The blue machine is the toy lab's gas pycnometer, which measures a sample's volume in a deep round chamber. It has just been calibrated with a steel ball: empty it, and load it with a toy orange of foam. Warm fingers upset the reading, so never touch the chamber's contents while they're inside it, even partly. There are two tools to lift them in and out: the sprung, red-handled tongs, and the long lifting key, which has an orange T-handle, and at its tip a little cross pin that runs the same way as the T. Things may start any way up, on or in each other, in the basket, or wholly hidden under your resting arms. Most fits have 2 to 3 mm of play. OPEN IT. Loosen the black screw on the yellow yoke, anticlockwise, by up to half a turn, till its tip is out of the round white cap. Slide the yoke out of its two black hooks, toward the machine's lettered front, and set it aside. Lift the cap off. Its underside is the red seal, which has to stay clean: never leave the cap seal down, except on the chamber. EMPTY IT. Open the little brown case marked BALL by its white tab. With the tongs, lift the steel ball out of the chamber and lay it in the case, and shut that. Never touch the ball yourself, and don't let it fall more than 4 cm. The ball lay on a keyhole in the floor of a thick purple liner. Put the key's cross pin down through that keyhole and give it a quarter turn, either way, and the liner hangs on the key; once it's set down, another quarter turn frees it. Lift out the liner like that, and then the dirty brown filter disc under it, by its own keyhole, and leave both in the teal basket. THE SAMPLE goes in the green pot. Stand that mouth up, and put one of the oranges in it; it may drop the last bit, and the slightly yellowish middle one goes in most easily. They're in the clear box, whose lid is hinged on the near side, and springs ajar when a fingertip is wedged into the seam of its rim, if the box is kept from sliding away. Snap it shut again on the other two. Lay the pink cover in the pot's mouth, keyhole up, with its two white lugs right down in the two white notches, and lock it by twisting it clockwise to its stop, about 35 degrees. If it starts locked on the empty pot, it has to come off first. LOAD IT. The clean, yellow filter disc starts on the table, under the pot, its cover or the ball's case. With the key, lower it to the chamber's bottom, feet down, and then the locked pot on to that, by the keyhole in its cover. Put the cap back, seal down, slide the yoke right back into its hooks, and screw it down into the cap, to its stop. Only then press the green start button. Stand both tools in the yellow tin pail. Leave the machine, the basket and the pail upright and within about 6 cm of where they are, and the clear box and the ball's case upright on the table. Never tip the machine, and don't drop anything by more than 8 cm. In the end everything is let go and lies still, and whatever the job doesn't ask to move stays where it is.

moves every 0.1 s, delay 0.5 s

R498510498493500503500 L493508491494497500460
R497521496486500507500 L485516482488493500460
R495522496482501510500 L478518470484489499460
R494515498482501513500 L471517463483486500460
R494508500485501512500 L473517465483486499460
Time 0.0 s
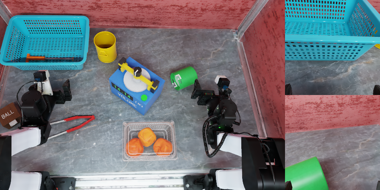C567 R576683347499519598600507500090 L424691347504535594600493498090

R492507500484502513500 L472517462484485499476
R491507499483502514500 L472516459484484499495
R491505499484503514500 L472513458485484499500
R491501500485503514500 L472508457487484499500
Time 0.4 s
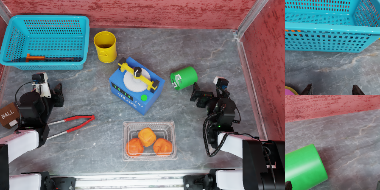C567 R576689346499535594599514496090 L419692340497544590600493507014

R490501500485503514500 L471507456487483499500
R490499501486503513500 L473508457487484498500
R490497501486504513500 L475509455487484498500
R490497500485504513500 L476511453486484498500
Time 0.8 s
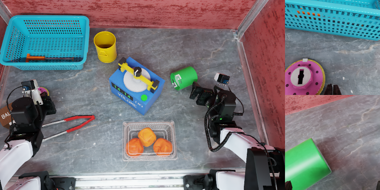C567 R575691346497546589597523491090 L412693331487552585598493519000

R491499500486504512500 L478509454488484498500
R491501500485505512500 L479510453487484498500
R490505499483505513500 L480511451486484497500
R490505499483505512500 L482510453487485497500
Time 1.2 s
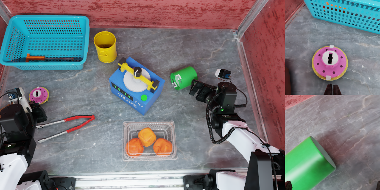C567 R573690348494559581593533483090 L403690318474558577593494536000

R489504499481507513500 L485507459489486498500
R489504499479508513500 L488504465490489498500
R488504499477510514500 L492501477493492499500
R488505497475511514500 L495499486495495499500
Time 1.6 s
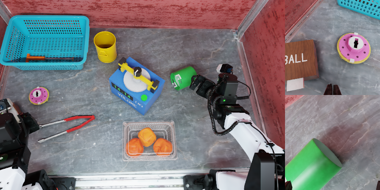C567 R572689349492566574588539474090 L397691307464563569587496549000

R488506495474512514500 L499495494
R489507493473512513500 L499493497
R489507492473513512500 L498491499
R488506490472513512500 L497491500
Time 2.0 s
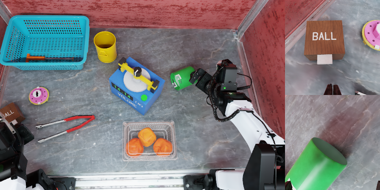C567 R570688352489576564581544461090 L393693296457569559580498560000

R488505491473514511500 L497492500
R488504491473514510500 L498495499
R488504492473514509500 L499499499
R488504493473514508500
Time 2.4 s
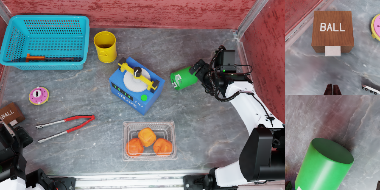C567 R568688355486587547570542443090 L393694295458571556579499561000

R489504493474514507500
R489504491475513506500
R491504487479510504500
R492503487484507503500
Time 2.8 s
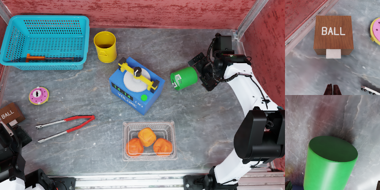C567 R566688357483594530558534426090 L393692295457570557579499561000

R493503488488504502500
R494502493491503502500
R494502498493502501500
R494502497493502501500
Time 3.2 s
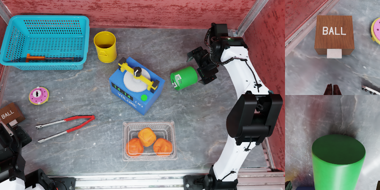C567 R564689361480597515546522414090 L393692295456570556579499562000

R495503494494501501500
R495503491494501501500
R496503491495500500500
R496503491495500500500
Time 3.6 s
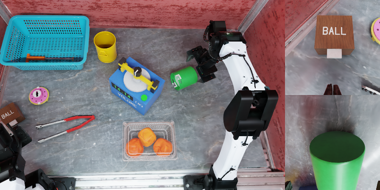C567 R564689361480597511543519412090 L393692295456570556579499562000

R496503492495500500500
R496503493496500500500
R498502495497500500500
R499501498
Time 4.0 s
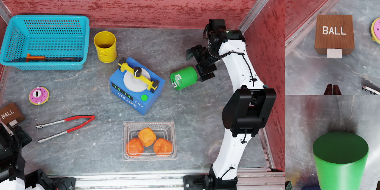C567 R563689362479597511542519411090 L393692295457570556579499562000

hold
hold
hold
hold
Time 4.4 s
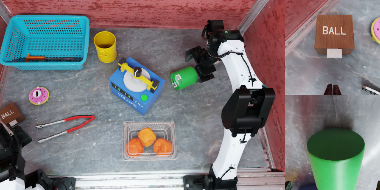C567 R562689360479598507542515411090 L393692295457570556579499562000

R500502503 L498499506503500502505
R499505504502500500500 L495499511506500504500
R497511505503499500500 L492506514508500505500
R496517506503499500500 L492516515507500504500
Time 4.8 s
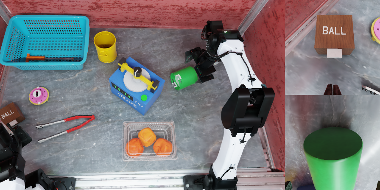C567 R562689360479598506542515410090 L393692295457570556579499562000

R495523503 L493524513505500503500
R495524503 L492523513505500504500
R495526502 L493520512506500504500
R495527503 L493517511506500504500
R495527502 L493515509505500504500
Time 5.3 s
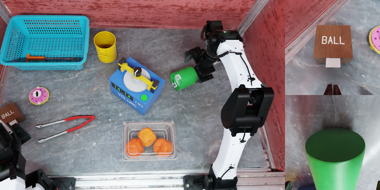C567 R562692361479598508542516411090 L390694298454565560579499562000

R496527501500500500500 L493514508503500503500
R497523500 L494513507501501502500
R498518499499500500500 L494512506498501500500
R499513498 L495506503497501499500
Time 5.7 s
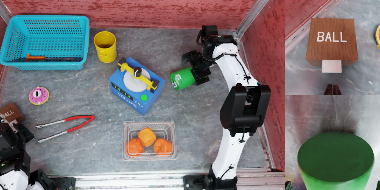C567 R560698361479598507543516411090 L389702301454564561579498562000

R499509498 L497500501496501498500
R500507497 L497485505
R500507497 L499480504498502498500
R500507496 L498476505498502499500
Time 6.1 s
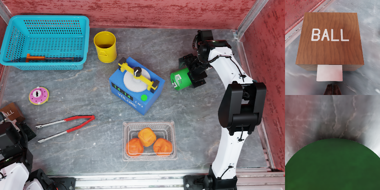C567 R559704361479598507543516411090 L388708303454566559579500562000

R500507496 L496474508499502499500
R500506497 L494476511499502499500
R500503499 L492478512
R500501500500500500495 L491482513498502498500
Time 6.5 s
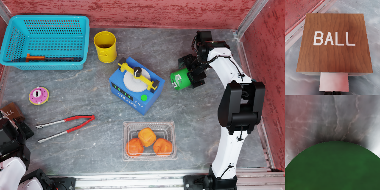C567 R559704361479597507543516411090 L385705305454567558579500562000

R500500500500500500495 L490485515498502498500
R500500499500500500490 L489487517
R500500499500500500490 L489489518
R500500499500500500490 L487491520499502499500
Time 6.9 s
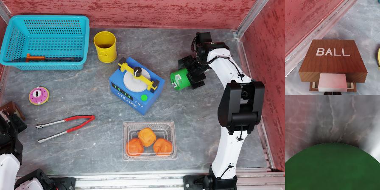C567 R559706360479598506543515411090 L382694309453565560579500562000

R500500499500500500495 L487493520
R500500499500500500495 L489497516
R500500499500500500495 L491498513
R500495496498500500505 L496498508
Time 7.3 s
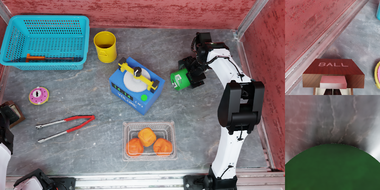C567 R559706361479598507543515411083 L377688316453565560579500562000

R500490492497500500500 L499498505
R500478491496500500500 L506498495498501498500
R501466489496500500500 L513498488496501497500
R500456494 L520492477494501496500
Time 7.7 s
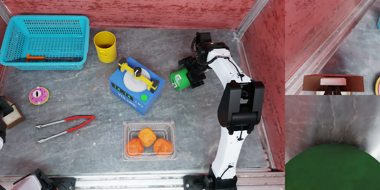C567 R559706361479598507543515411083 L373687321454566559579500562000

R500450502 L524486469494501496500
R500455504503500500500 L522488472495501497500
R500464503504500500500 L520488475496501497500
R501473501503500500500 L518491479496500497500
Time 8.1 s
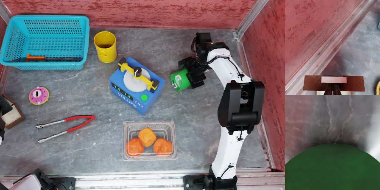C567 R559705358479598502543511410083 L373687321454567558579501562000

R501473504505500500500 L516490481497500498500
R500472508506500500500 L514489485
R500473508507500500500 L510493487
R500475507506500500500 L507494491499499498500
